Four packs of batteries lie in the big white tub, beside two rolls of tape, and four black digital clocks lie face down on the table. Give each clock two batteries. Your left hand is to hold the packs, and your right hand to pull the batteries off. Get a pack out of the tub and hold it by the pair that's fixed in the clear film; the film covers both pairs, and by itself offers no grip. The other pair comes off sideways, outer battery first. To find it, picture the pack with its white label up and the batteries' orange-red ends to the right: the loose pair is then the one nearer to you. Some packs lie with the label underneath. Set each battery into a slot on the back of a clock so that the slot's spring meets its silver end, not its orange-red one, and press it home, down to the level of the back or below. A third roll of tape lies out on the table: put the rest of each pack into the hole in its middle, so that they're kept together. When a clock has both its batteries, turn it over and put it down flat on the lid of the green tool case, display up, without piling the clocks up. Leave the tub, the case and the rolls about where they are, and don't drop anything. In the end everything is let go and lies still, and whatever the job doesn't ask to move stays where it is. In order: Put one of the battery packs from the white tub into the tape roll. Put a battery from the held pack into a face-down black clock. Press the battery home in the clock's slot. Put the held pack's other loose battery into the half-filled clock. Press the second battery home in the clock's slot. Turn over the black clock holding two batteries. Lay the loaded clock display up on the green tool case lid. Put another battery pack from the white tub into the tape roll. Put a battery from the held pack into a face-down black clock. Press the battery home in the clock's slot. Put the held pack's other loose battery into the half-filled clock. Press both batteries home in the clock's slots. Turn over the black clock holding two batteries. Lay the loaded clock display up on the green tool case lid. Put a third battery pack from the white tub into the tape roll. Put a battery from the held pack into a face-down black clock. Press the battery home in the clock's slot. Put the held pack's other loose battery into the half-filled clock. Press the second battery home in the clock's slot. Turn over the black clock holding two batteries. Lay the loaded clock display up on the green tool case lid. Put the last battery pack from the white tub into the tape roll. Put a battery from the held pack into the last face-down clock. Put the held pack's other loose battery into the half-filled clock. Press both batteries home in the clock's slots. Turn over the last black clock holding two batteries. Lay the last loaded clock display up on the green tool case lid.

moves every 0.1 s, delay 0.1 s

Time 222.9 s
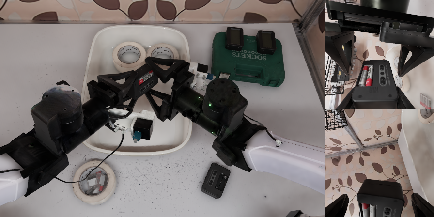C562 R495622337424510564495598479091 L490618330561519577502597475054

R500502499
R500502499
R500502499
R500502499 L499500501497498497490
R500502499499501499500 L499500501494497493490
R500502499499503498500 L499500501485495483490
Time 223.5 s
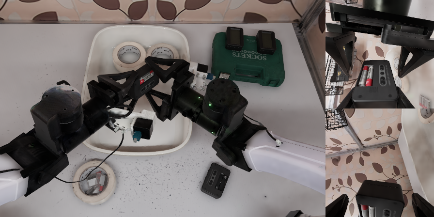C562 R495622337424510564495598479092 L490618330562519577503597474054

R500502500498505497500 L499500501476492474490
R500503501498507496500 L499500501467489464490
R501504502497509495500 L500500500460487457490
R502503503497510495500 L500500500456486452490
R503503504497510495500 L499500501454485450490
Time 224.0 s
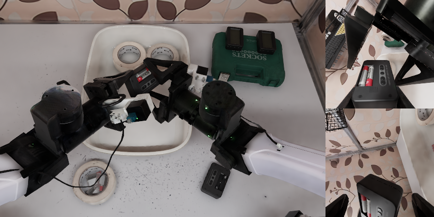C562 R495622336427513567497598478092 L489618331560520577541575448054

R503503505497511495500 L499500501453485449490
R503504505496511495500 L499500501453485449490
R503504504496511494500 L500500500453485448490
R504504504496512494500 L500500500452485448490
R505504504496512495500 L499500500452484448490
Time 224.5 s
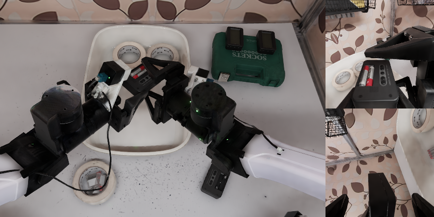C562 R494621336434517573499597476092 L488619332560524577577511437054

R505505504496512495500 L499500501452484448490
R505506504496512495500 L499500501453484449490
R505505504495512495500 L499500501453485449490
R505505504495512495500 L499500501453485449490
R505507504495512495500 L499500501453484449490
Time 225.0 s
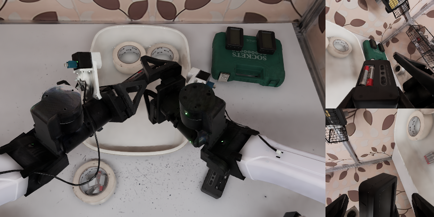C562 R494620336445522581502597475092 L488621331562527574563426474054

R505509503495512495500 L499500500456486452490
R505511503495511495500 L499500501459486456490
R504512503495509495500 L499500501469489466490
R504513504495508496500 L499500501477492475490
R503514503496506496500 L499500501486495485490
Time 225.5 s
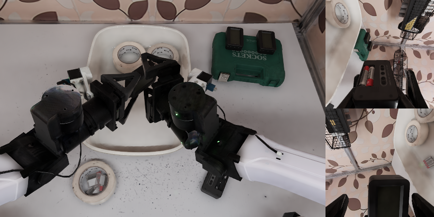C562 R495619336453525585502596473092 L488622330565526572517403520054

R502515503496504497500 L499500501493497492490
R501515502496503497500 L499500501497498497490
R500515502496502497500
R500512502497502498500
R499507501
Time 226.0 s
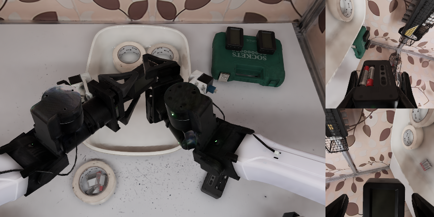C562 R496620336457527586503596471092 L489622330565526571503405532054

R499502500
hold
hold
hold
hold
R500499500500500500460
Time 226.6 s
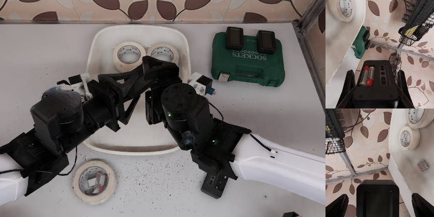C562 R496622336459529586504595469092 L489622330565526571502405532054

R500499500500500500460
R500499500500500500460
R500501500500500500476
R500501500500500500477
R500500500500500500477
